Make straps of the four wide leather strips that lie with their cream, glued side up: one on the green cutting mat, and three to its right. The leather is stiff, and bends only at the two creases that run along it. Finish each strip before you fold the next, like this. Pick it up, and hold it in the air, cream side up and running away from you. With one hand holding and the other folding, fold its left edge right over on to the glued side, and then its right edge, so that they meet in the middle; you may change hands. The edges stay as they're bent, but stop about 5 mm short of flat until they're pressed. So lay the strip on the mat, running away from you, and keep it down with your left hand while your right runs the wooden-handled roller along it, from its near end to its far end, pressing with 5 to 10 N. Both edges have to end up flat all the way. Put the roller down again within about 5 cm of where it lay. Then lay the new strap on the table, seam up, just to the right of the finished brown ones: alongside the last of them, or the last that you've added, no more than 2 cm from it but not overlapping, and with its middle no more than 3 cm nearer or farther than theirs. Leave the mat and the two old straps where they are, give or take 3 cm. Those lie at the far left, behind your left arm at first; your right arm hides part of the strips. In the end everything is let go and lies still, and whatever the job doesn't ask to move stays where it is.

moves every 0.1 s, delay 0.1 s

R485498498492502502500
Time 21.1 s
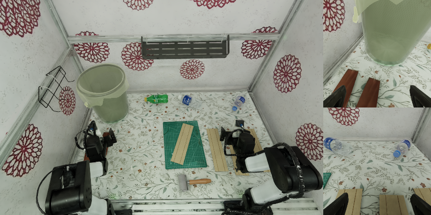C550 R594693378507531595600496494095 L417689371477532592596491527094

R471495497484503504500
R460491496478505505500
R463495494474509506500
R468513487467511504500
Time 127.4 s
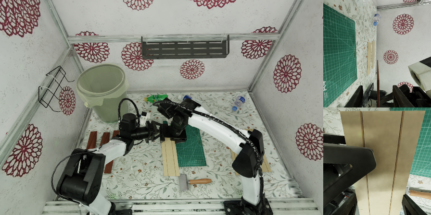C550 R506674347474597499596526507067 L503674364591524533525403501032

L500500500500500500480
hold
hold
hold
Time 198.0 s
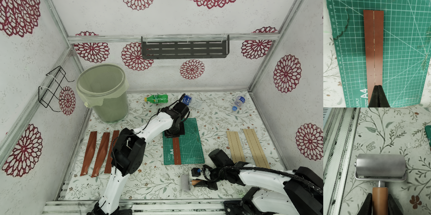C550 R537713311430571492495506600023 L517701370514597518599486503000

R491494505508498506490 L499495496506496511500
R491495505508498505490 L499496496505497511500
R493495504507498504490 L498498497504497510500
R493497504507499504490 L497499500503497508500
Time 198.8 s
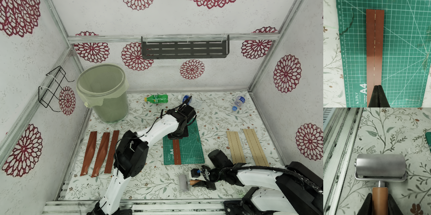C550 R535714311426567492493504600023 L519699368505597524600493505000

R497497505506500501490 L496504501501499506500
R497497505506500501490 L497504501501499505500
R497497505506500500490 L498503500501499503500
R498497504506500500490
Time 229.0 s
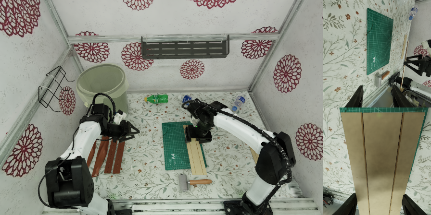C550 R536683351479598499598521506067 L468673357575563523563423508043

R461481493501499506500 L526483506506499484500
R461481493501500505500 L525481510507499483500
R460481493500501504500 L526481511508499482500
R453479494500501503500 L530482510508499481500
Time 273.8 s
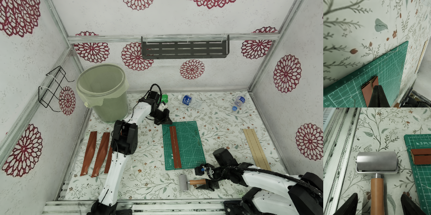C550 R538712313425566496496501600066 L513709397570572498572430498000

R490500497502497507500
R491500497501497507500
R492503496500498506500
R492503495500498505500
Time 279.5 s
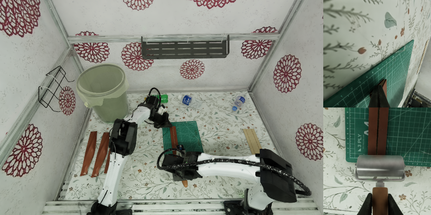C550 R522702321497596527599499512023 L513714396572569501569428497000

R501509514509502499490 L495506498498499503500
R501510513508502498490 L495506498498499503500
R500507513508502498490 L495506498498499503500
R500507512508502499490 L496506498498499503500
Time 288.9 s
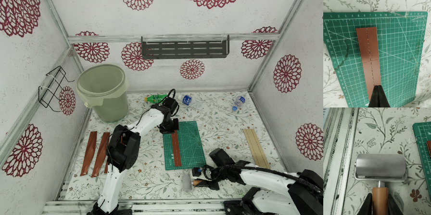C550 R538713311432573492496507600023 L516703374527595513596473497000

R484491507509497510490 L491489486508489519500
R487493506508498509490 L491487491507490516500
R490494506507498507490 L492486494507491513500
R491494506506499506490 L493485496507492511500
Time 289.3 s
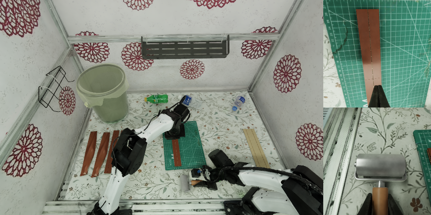C550 R536713311429570492493505600023 L518703369514597518599486501000

R493495505506500505490 L494487496506493510500
R494496505506500504490 L494490495505494510500
R495496505505500503490 L494491497505494509500
R495498505505501502490 L493493499504495508500
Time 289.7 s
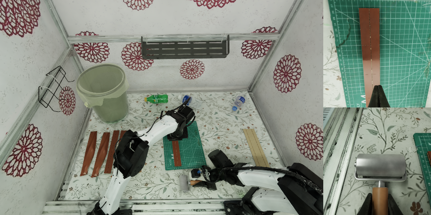C550 R535714311427568492492503600023 L519701367507597522600492504000

R496500505505501502490 L491495500503496507500
R497499505504501502490 L490497501502496506500
R498499505504502501490 L490498501502496505500
R499498504504502500490 L491498501502497505500
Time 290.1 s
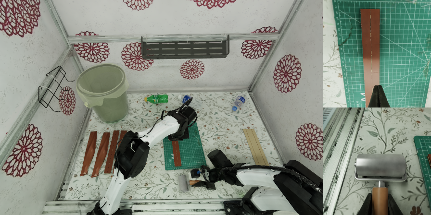C550 R534714311426567491490502600023 L519700366505597523600494505000

R500498504504502500490 L491498501502497505500
R500498504504502500490 L493498501502498504500
R500498504504502500490 L496498501501498502500
R500498504503502500490 L498499500
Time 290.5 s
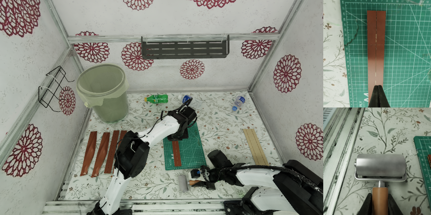C550 R534714311426566492490501600023 L517700367500597525600498508000

R499498504503502500490
R499498504
R498498504
R498498504
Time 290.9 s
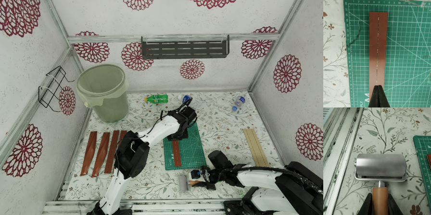C550 R535714311426567494491500600023 L517700367500597525600498508000

R498498503
R498498503
R498498502
R499498502
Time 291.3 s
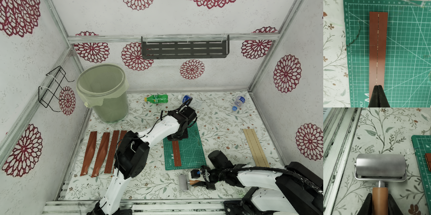C550 R535714312426567495492499600023 L517700367500597525600498508000

R499498501
R499498501
R499498501
R499498501
R498498500
R498498500
R498498500
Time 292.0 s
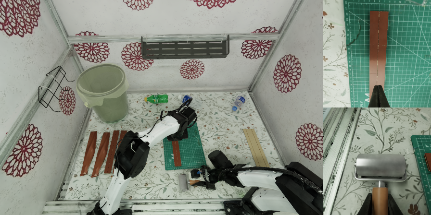C550 R535714312426567495493499600023 L517701367500597524600498508000

R499498501
R499498501
R499498501
R498498500500499500540 L500498500501501500540
R498499500500500500540 L500498500501501500540
R499499500500500500540 L500498501501500500540
R501501498499500500529 L501496502501500500517
R502502498499500499523 L501496502501500500509
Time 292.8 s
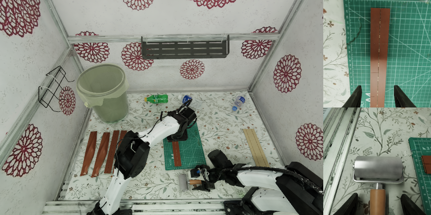C550 R534713313426567496493498600072 L516701366499597524600499508051

R502502498499500499509 L502496502
R502502498 L502495502
R502502498 L502495503
R502502498 L501497503
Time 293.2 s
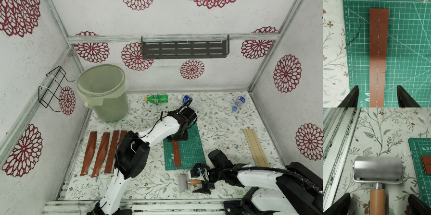C550 R534713313426567496493498600088 L517701366499597524600499508056

R506488498 L500508500495500499500
R511473499 L499519497488501499500
R518465503499502499500 L499530496482502499500
R524467505496505497500 L496543494477502500500
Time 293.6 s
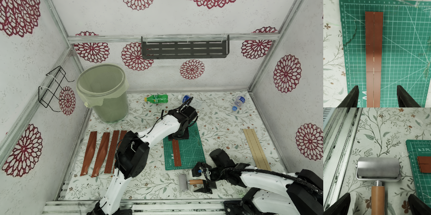C550 R536705315424565500495494600088 L520699367504598522600495507056

R535483504489509492500 L491547492478502502500
R540494503485512489500 L491541489482502502500
R533499500486510491500 L494529488487502502500
R532498502487510492500 L497522491491501501500
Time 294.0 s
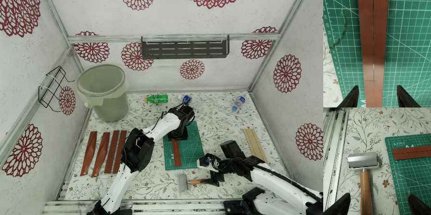C550 R545700321429570506508500600088 L518709367503600508600497507056

R534496506489512492500 L497522494493500501500
R529495508491511493500 L495523494494500502500
R531496509491512492500 L495523495494500502500
R534499510489513491500 L495523495494500502500
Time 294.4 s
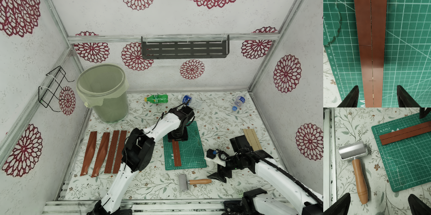C550 R555698325435575510525508597088 L519709367503600507600496506056

R531499510491512492500 L494523495494500502500
R532499512491512491500 L494522494494500502500
R534499512491513491500 L494521495494500502500
R531499511491512492500 L494521494494500502500
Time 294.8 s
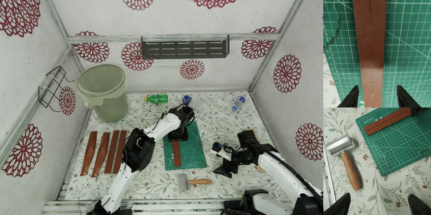C550 R564696330442580514539512591088 L519710367504600506600496506056

R532499512491513492500 L494521494494500502500
R534500513490514491500 L494519495495500502500
R531501511491513492500 L495512496496500501500
R533501513491514492500 L497505498
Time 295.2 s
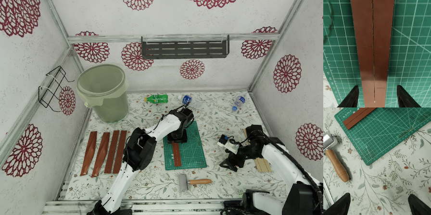C550 R575695336450585517554514583088 L518715366502600502600498506056

R535501513490516491500
R531501512490515493500
R533502514490516492500
R535503514489518492500
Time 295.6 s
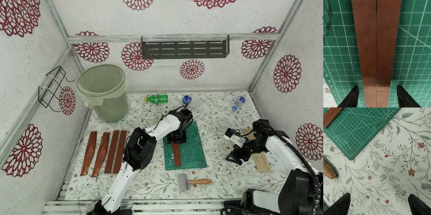C550 R585695343461590519568515572088 L517716365502600501600498506056

R531503512490516493500
R533503513490517493500
R535504514489518492500
R532504512490517493500
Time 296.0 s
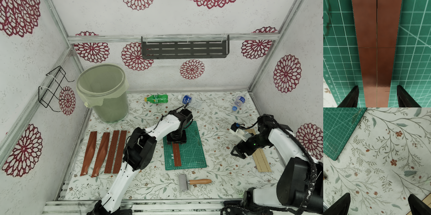C550 R594695348469593518578514561088 L517716365502600501600498506056

R534505513490518492500
R536506514489519492500
R532506512490517493500
R534507514490518493500
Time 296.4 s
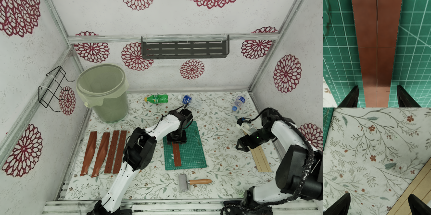C550 R604695354478596516588512546088 L517716365502600501600498506056

R536508513490519492500
R533507512491517493500
R533508511490517493500
R530508509490517493500
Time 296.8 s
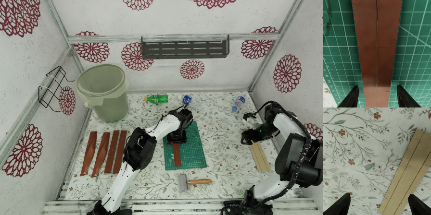C550 R614697360487598513595508530088 L517716365502600501600498506056

R529508509491516494500
R524508505492513495500
R520508501492511496500
R517507500492510496500
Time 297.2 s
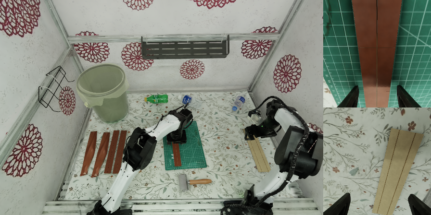C550 R622698365494599509598504517088 L517716365502600501600498506056

R515507500493509497500
R514507499493508497500
R513507499494507498500
R512507499494507498500
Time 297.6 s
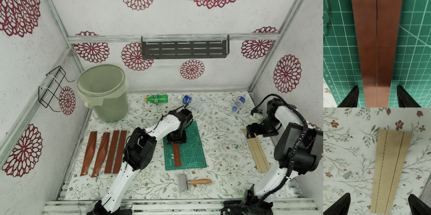C550 R626699367498600506600501509088 L517716365502600501600498506056

R512507499494507498500
R511507498494506498500
R509506497495505498500
R506506495495503499500
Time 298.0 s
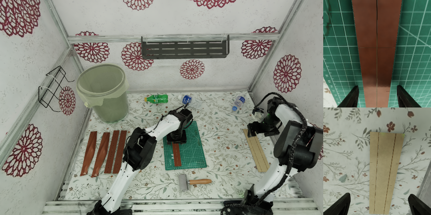C550 R628699369500600505600500505088 L517716365502600501600498506056

R505506494495502500500
R504505495496502500500
R504506495496502500500
R504506495496502500500
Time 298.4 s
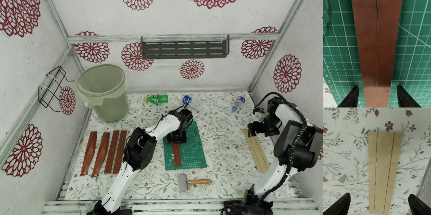C550 R629699368500600504600500504088 L517716365502600501600498506056

R503505496496502500500
R502503497
hold
hold
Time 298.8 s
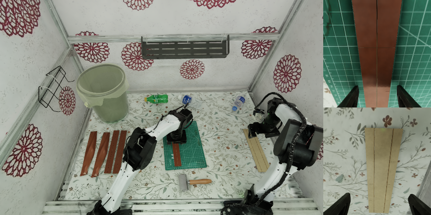C550 R629701367500600501600500503088 L517716365502600501600498506056

hold
hold
hold
R502509497 L501499501501500500473
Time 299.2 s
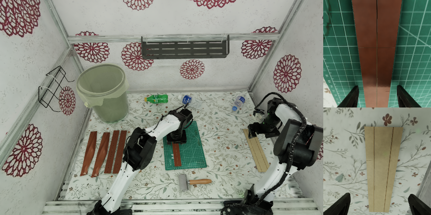C550 R629701367500600500600500502088 L517716365502600501600498506056

R503518493 L501499501501500500473
R503527491501501500500 L501499501501500500486
R502532492 L500499501500500500495
R502528499 L500499501500500500495
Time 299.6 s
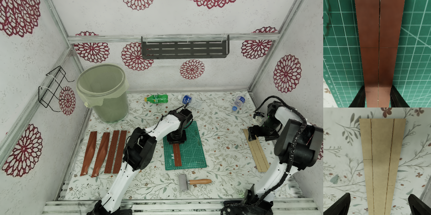C550 R630706364499600499600501500088 L517716365502600501600498506035

R502525504503500499500 L500499501501500500495
R502523505 L500489500501500500505
R501521502 L500479500
R500518501 L487473498
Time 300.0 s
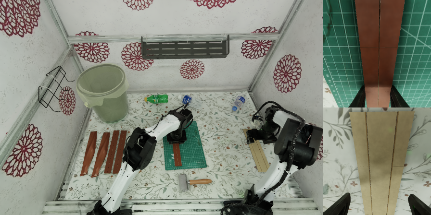C550 R631712364500600500600500500088 L517715365502600501600498506035

R500515500 L475469496
R500513500 L470472495500501501500
R500511499 L461482495
R499510498 L457493494498502502500
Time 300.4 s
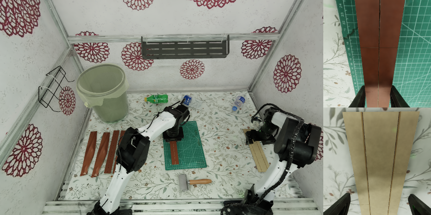C550 R631715365500600501600500500088 L512705365503600503600497506035

R499508497 L458500492497503502500
R498507497 L459500496499503501500
R498507497 L461498498501503499500
R498507496 L463499498501503499500
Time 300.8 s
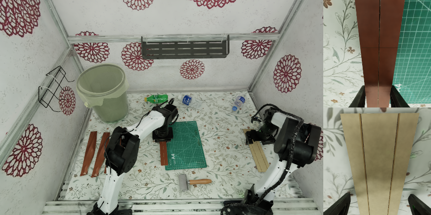C550 R631716365500600502600500500088 L496704361501600500600499506035

R498506497 L462499498502504499500
R499503498 L462501499502504499500
R499503498 L464503498501504500500
R499503498 L463504499501504500500
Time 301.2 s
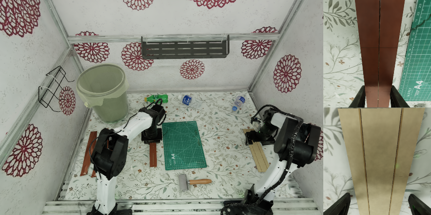C550 R631717365500600501600500500088 L484703360501600501600499505035

R499503498 L461505498501504500500
R499503498 L462506497500504500500
R499503498 L461506498501504500500
R499503498 L461508498501505500500
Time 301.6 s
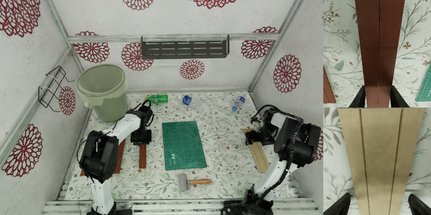C550 R631717365500600501600500500088 L471703358501600501600499505035

R499503498 L464509497501505500500
R499503498 L465512498501505500500
R499503498 L470513500501505499500
R499503498 L473514500501504499500
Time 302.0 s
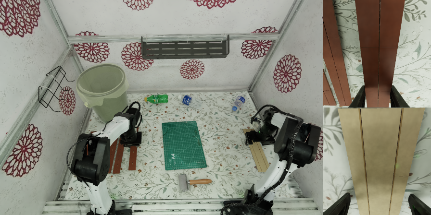C550 R631717365500600501600500500088 L457706356500600501600500503035

R499503498 L478513500501504499500
R499503498 L487509501501504499500
R499503498 L493510503501503499500
R499503498 L497512503
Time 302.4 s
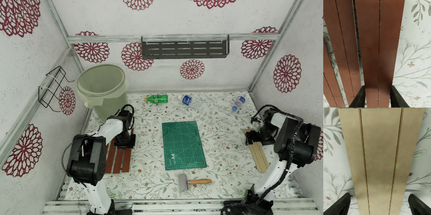C550 R631717365500600501600500500088 L451709356501600502600499501035

R499503498 L497514502
R499503498 L497515501
R499503498 L498515502
R499503498 L499516501
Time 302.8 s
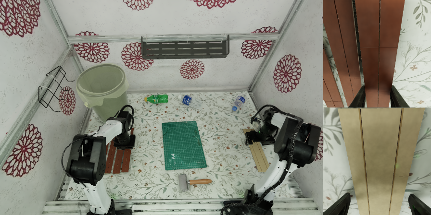C550 R631717365500600501600500500088 L451711356501600503600499500035

R499503498 L499517499
R499503498 L499518499
R499503498 L499517499497501500500
R499503498 L499516498496501500500
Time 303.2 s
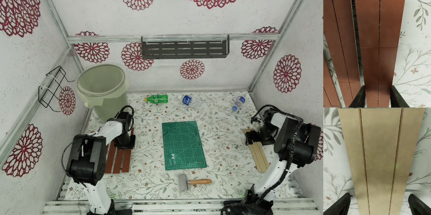C550 R631717365500600501600500500088 L451712357501600505600499500035

R499503498 L499514497496501500500
R499503498 L499513497496500500500
R499503498 L499513497496500500500
R499503498 L499513497496500500500
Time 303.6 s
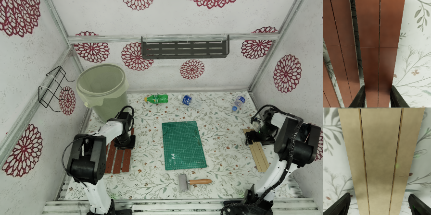C550 R631717365500600501600500500088 L451713357501600505600499499035

R499503498 L499511497497500500500
R499503498 L499506498
R499503498
R499503498
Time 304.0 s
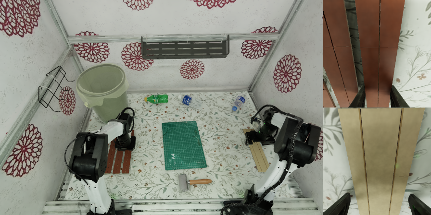C550 R631717365500600501600500500088 L451716357501600502600499499035

R499503498
R499503498
R499503498
R499503498499499500473 L500500500500500500514
R499503498499499500473 L500500500500500500508
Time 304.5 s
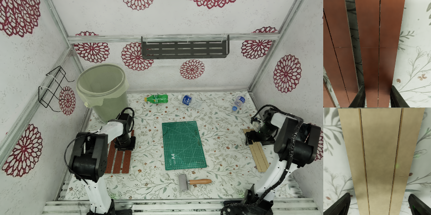C550 R631717365500600501600500500082 L450716357501600502600499499037

R499503498499499500486 L500490500
R499503498499499500495 L500480500
R499503498499499500495 L501470499
R499503498499499500495 L501461501
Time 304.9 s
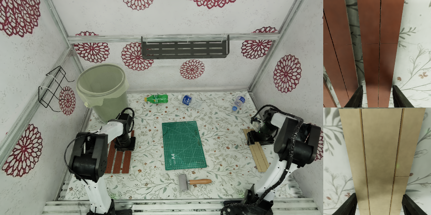C550 R631717365500600502600500500067 L450715356500600500600500499043

R499495497499499500505 L502456501503500498500
R499488497 L502456499503500496500
R492472497 L503458497503499491500
R486457496 L504459496503498487500
